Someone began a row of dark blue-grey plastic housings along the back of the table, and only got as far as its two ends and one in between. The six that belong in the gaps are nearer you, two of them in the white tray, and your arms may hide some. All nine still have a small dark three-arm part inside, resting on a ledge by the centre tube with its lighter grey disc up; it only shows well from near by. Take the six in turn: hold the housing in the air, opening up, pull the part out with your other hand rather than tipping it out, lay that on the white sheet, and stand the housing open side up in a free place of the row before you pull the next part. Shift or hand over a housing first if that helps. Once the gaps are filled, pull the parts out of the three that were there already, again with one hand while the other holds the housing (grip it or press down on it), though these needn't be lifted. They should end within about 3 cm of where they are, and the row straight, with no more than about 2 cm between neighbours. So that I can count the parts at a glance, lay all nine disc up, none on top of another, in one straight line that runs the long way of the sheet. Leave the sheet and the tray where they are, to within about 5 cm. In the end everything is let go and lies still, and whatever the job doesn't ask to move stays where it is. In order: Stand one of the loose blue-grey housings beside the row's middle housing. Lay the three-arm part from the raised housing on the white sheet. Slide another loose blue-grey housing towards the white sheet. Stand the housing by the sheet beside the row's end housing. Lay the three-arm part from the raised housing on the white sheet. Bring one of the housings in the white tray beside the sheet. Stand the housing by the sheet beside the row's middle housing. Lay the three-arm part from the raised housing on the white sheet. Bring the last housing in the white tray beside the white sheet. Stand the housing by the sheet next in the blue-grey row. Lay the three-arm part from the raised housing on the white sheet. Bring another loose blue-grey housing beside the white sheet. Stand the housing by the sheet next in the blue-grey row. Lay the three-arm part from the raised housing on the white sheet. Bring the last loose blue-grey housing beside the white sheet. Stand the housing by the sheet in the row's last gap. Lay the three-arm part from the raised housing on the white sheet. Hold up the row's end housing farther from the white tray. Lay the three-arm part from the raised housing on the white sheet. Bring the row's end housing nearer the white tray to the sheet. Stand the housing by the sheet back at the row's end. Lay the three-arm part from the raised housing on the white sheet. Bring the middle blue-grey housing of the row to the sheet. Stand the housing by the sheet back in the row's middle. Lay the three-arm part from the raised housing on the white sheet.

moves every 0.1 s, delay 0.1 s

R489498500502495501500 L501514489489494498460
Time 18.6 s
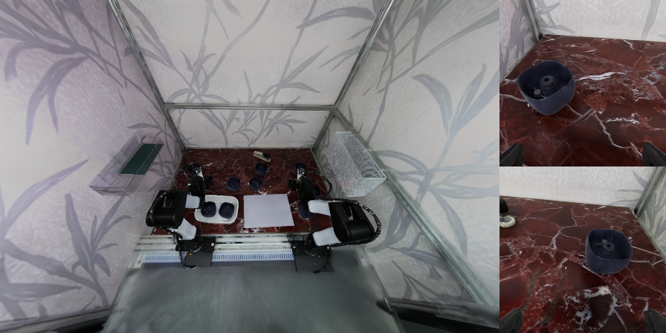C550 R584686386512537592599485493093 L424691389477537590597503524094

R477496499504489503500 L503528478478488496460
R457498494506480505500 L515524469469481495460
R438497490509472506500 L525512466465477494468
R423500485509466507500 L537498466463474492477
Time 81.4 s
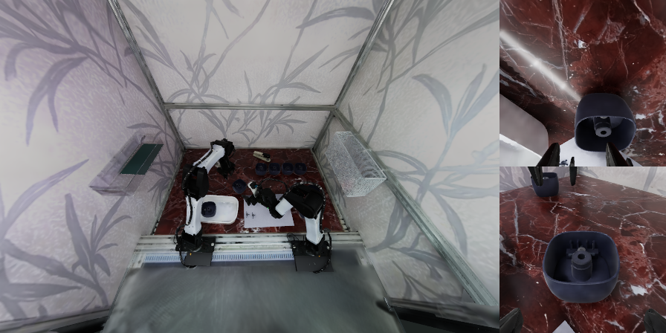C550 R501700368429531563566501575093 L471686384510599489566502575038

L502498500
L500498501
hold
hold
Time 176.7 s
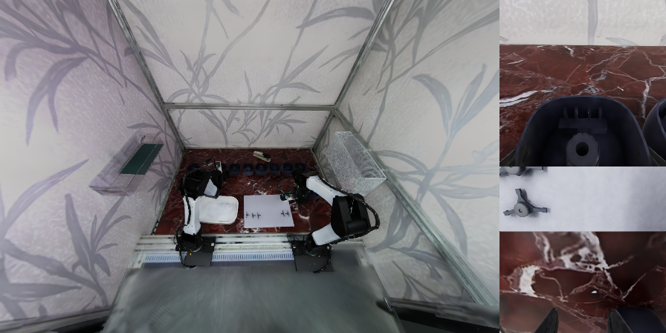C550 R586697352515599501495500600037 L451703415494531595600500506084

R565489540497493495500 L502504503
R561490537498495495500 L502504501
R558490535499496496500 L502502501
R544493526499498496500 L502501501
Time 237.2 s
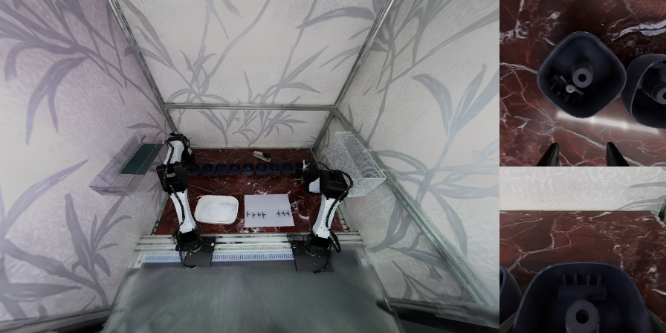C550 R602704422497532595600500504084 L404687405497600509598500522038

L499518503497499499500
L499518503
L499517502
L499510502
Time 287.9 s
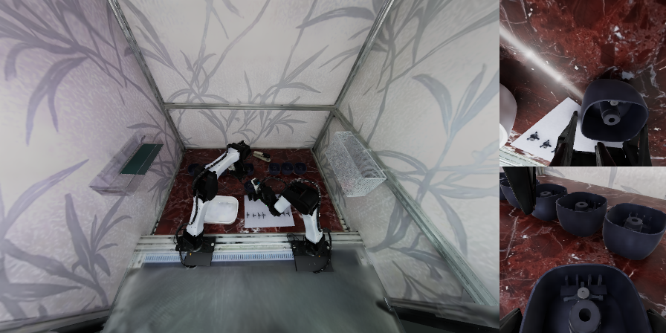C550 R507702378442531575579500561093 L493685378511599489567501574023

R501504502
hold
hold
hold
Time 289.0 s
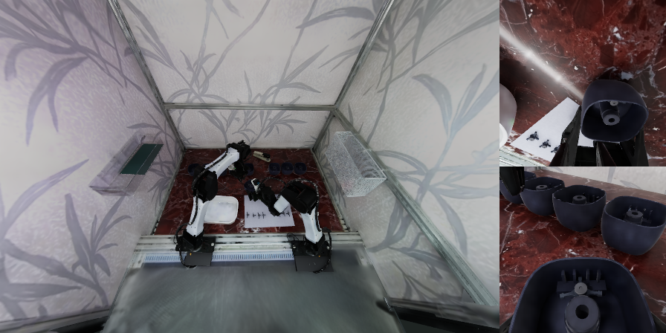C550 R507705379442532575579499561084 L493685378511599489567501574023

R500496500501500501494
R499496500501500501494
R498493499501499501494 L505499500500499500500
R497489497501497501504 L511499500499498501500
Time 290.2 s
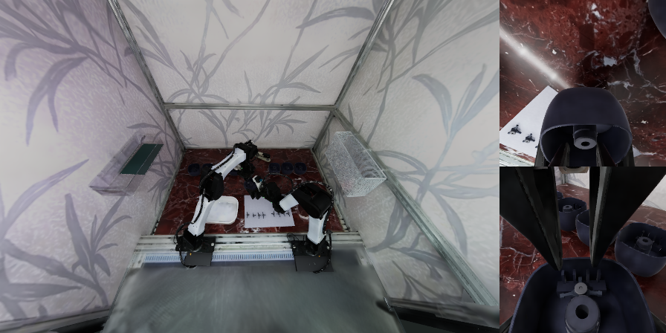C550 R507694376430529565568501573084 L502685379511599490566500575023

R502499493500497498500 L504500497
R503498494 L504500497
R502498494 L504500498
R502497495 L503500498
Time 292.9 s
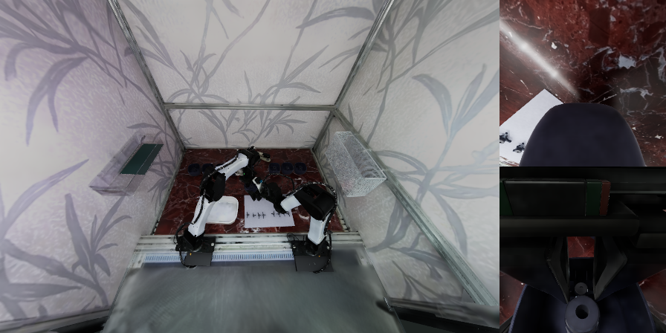C550 R508694373429532562566500575084 L505695376511599488563503578023

R499495502 L497491502503500499500
R499495502 L497491502503500499500
R499495502 L497491502503500499500
R499496502 L497492501503500499500
R499497501 L498493501
L498496501
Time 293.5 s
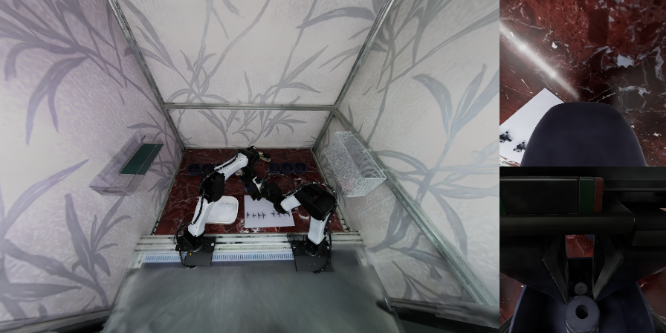C550 R507693374428530563566500575084 L504693376511599489563501578023

L499498501
R500503500
R500503500
R500503500
R500503500
R500503500
R500503500
R500502500
R500502500
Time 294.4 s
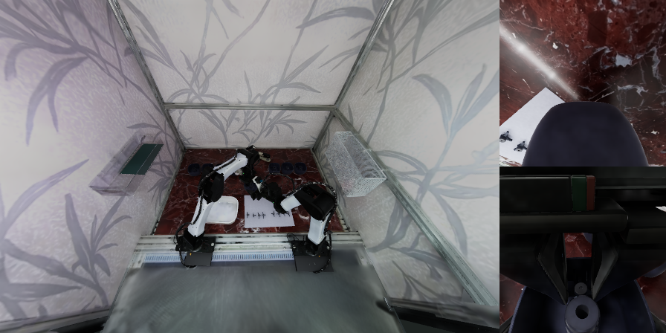C550 R507693374428530563566500575084 L504693376511599490563501578023

R500502500
hold
hold
hold
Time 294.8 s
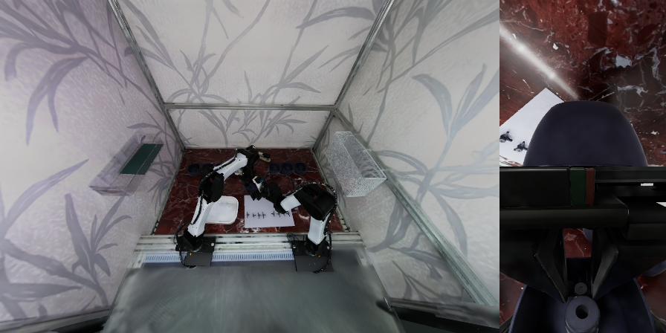C550 R507693374428531563566500575084 L504693376511599490563501578023

hold
hold
L501500500500500500485
L500500500500500500485
L500500499499500500492
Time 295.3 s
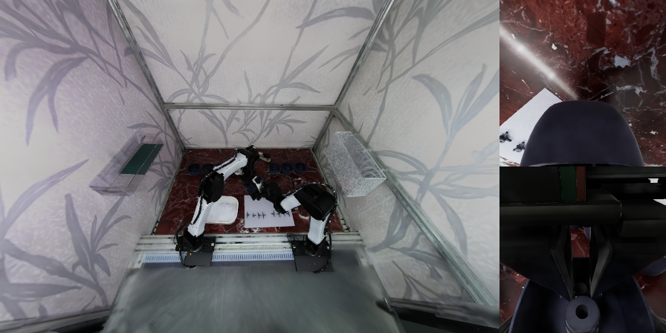C550 R507693374428531562566500576084 L504693376511599491563500578010

hold
L502500498
L502500499
L500500500500500500500
hold
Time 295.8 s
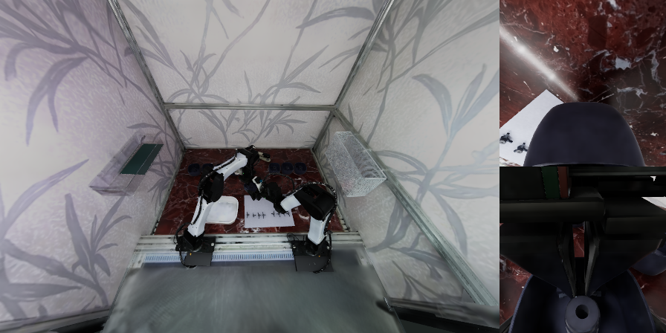C550 R507693374428531562566500576084 L503693376511599491563501578010

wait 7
L499497498499500500500
L498495496498500501500
R500500500 L497487495
R500501500 L496480495498500502500
L497475496
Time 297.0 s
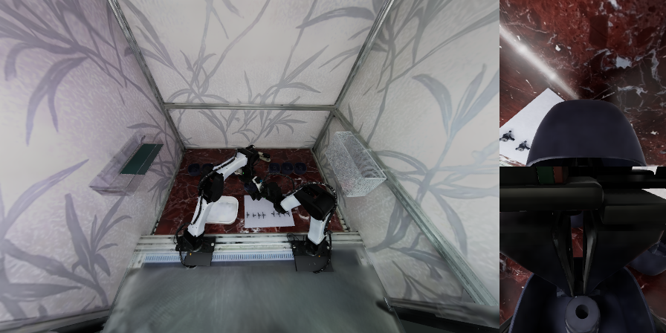C550 R507693374428531562566500575084 L503691376510599491563501578010

R500501500501500501500 L497475497499500501500
R505500496 L496482500499501500500
R509500493502500501500 L494491502499501501500
R523502487501502501500 L493495502500507500500
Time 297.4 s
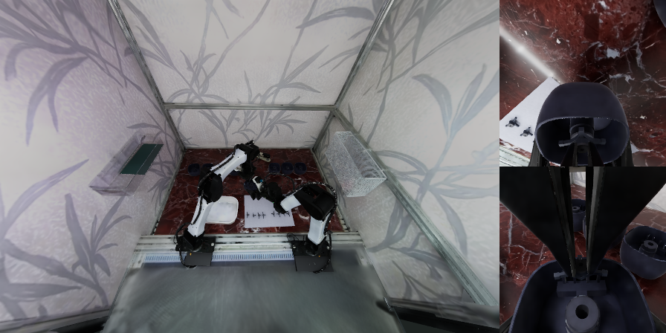C550 R507692374428529563566500575084 L503683377512599492563499578010

R535501483500505500500 L494498501502513499500
R554498486499511500500 L503505482501528499500
R565494492500517500500 L511509465502540500500
R578497497499523499500 L520513445501552500500
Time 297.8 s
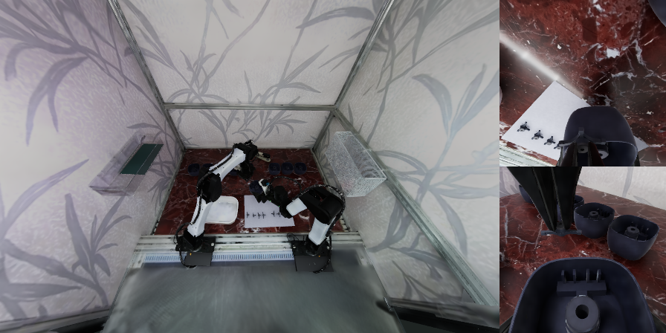C550 R519692370432529568571500571084 L501683375511599491573498568010

R585502500497526499500 L529514433502561500500
R588505500495528499500 L530515428501565499500
R589508499493528498500 L527516430501566500500
R587512496491527498500 L524516442502567500500
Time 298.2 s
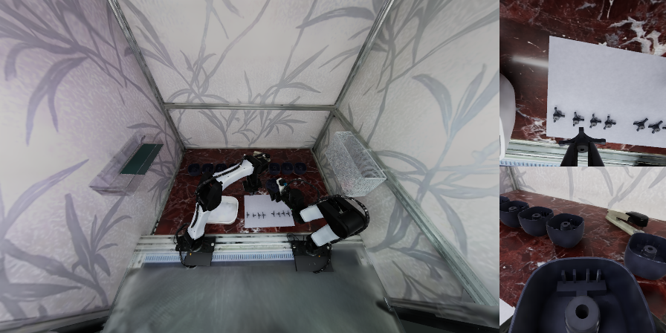C550 R546687371454526585588499548084 L510687351503599484599499515010

R586516495490527498500 L523517452502569501500
R580518494490525499500 L523518472502570501500
R573518494490523500500 L523522487501571502500
R553517493491517500500 L526527500501571503500
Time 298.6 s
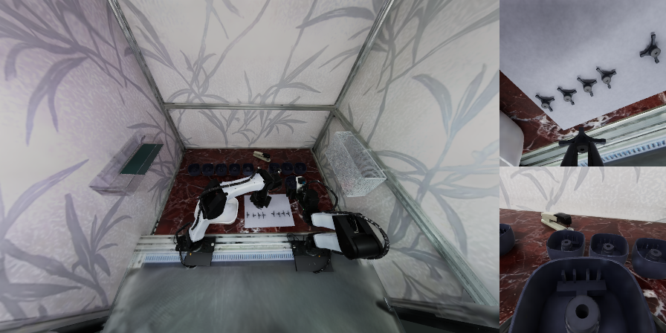C550 R575683374484525595598499517084 L519689334495599486585497448010

R536516493492511501500 L526531505501570505500
R516516493493505501500 L525532505502565505500
R505515494494501501500 L526531503502559504500
R500513495495499501500 L520533502502544504500
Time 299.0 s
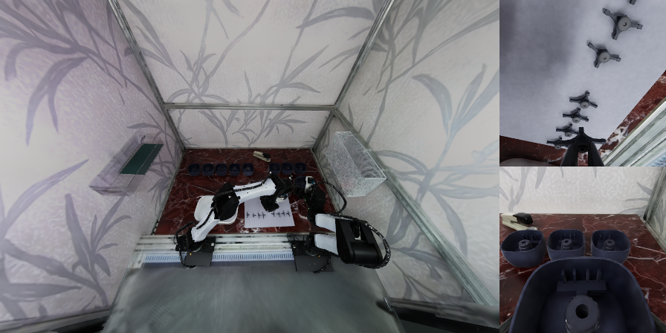C550 R587683374497527596600499503084 L530696335490599494536498407010

R499513495495499501500 L515535503502531503500
R498513495495499501500 L507534503502517504500
R498513495495499501500 L504533503502508503500
R498513495495499501500 L500530501501504504500
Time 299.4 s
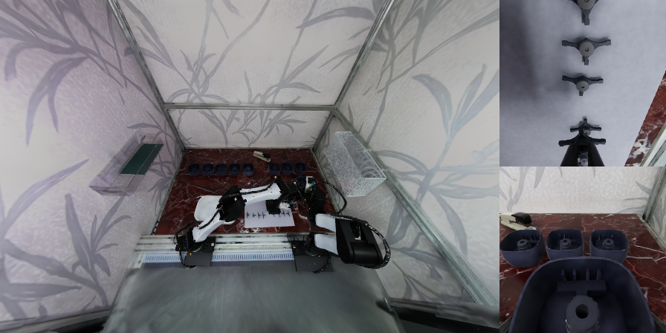C550 R588683373498527596600499503084 L534701335489599498508499400010

R498512495496499501500 L497529500501502505500
R498510496496499501500 L497526499500502505500
R498509496497499501500 L496524499500502505500
R499507498 L496523499500502505500
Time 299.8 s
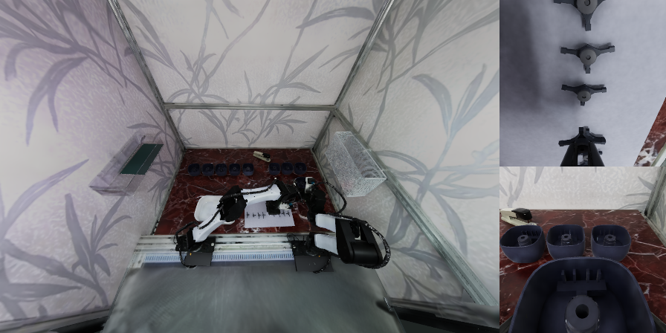C550 R587685373497529596600500503084 L534704335489599498507499400010

R500504498 L495522499500502505500
L496521499500501505500
L496520499500501505500
L496519499500501505500
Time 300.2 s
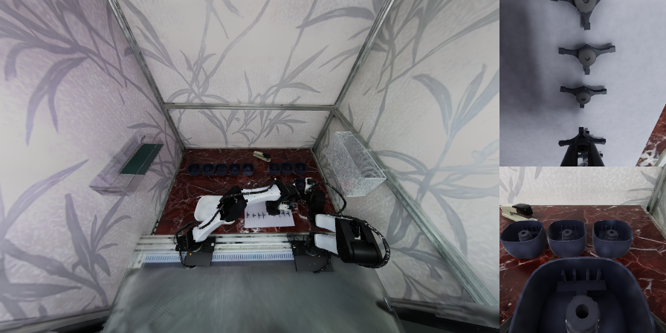C550 R587686372496531595600500504084 L534705335489599498506499400010

L497519499500501505500
L497516499501501504500
L498510499
L500503500
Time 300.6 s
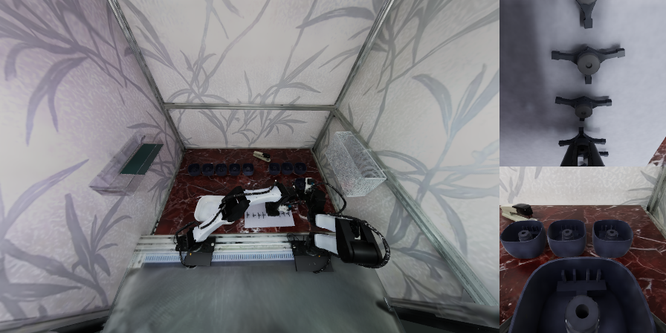C550 R587686372496531595600500504084 L533710335485599498506499400010

L501499500
hold
hold
hold
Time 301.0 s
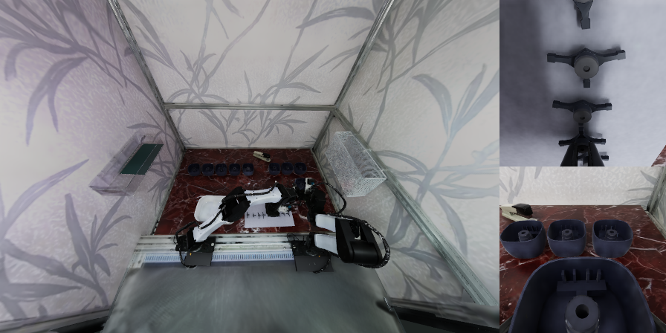C550 R587686372496531595600500504084 L533710335485599499505500400010

hold
L500499500499500500529
L500499500500500500529
L500498500500500500517
hold
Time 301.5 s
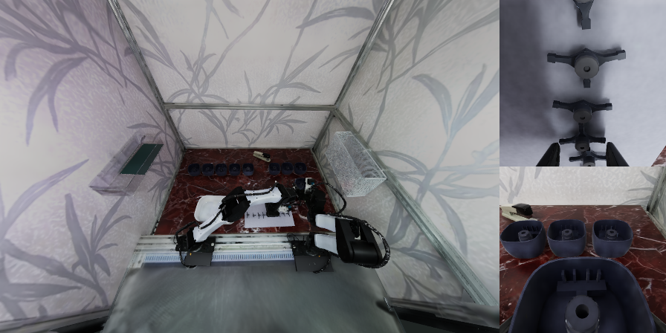C550 R587686372496531595600500504084 L533710335485599499505500400038

R501499501500501500500 L499490500
R503498501501502499500 L498482501500499499500
R499497503502504500500 L494470507500493496500
R495496505503506500500 L492459513502488493500
R480497509503508500500 L477452524503477489500
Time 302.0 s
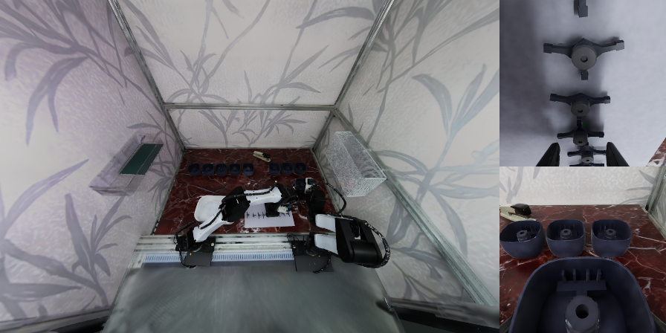C550 R587687372497531595600501503084 L532709335483599498507500400038

R467496513504508500500 L461450534503468487500
R453497517505507500500 L445456541503461487500
R449493522506508501500 L442462546504457487500
R446490530507507501500 L440467544505457488500
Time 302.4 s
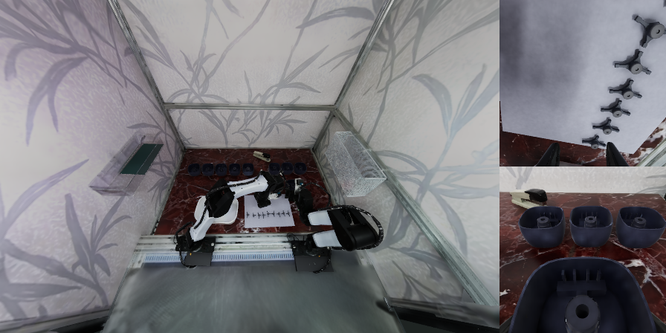C550 R569694374495537593600498506084 L513695347492600498542502409038

R446490534507506502500 L441469542506458488500
R449494540506506501500 L445470538507461489500
R450500543505505501500 L449471536507464490500
R452502546504505500500 L464477528506474492500
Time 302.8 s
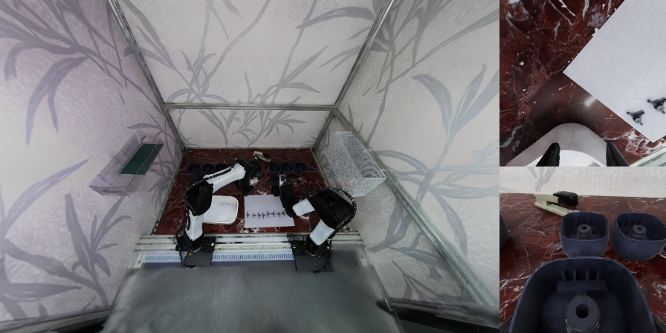C550 R551695383494535594600498507084 L494688358498600501573502431038

R452504547503504500500 L476482520505482493500
R455503544502504500500 L490489510504490495500
R458505540501503499500 L498492503503496496500
R468504529501503499500 L502492502503498496500
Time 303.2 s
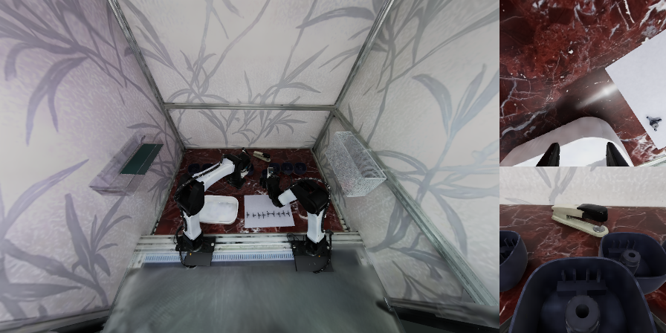C550 R535696399494531595600499506084 L485685364500600504584502446038

R476503520501502499500 L503491502503498495500
R488502510 L503491502503498495500
R494500505 L503491502503499495500
R497499502 L503492502502499496500
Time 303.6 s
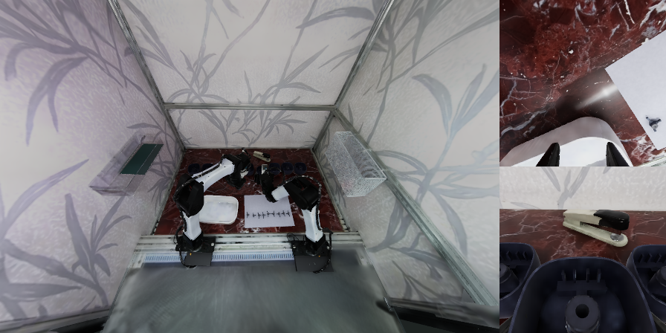C550 R528698405494531595600500506084 L485684364501600505585502447038

R497498502 L502496502
R497498502
R497498502
R497498501
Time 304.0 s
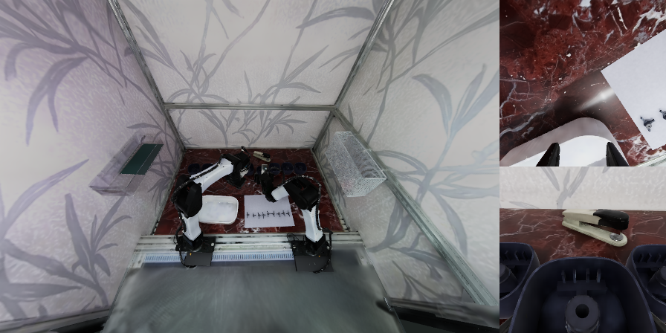C550 R528697406495531595600499505084 L486682364504600506585500447038

hold
hold
hold
hold
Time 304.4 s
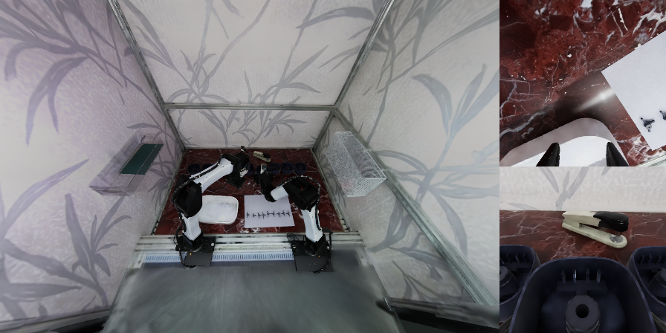C550 R527697406496530595600499504084 L486682365504600506585500448038

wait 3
R500501504
R502502507
R502507513
R501511516
